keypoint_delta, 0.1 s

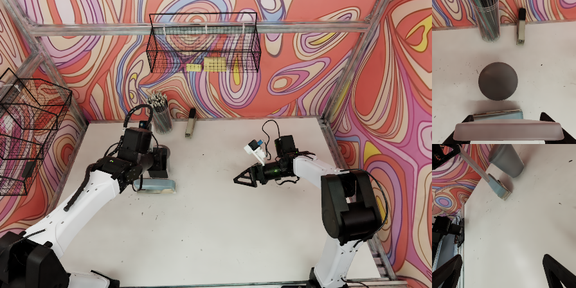R 82 750 456, -91 40 2, 32 71 62, 92. L -214 665 492, 4 70 72, 100 -1 -4, 74. Camera 864, -1 78 63, 100 1 0

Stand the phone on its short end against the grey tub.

R500500500499497497501503503 L499504508449491512531488505
